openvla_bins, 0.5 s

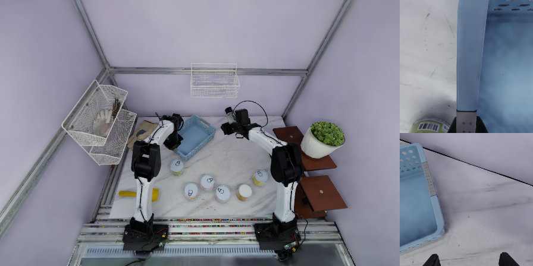R 163 -44 1009, -35 -12 93, 89 -34 30, 54. L -158 92 984, -8 60 80, 69 -55 48, 11. Camera 892, 1 -63 -77

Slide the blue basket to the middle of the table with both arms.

112 118 138 118 125 116 145 140 130 126 128 142 144 0
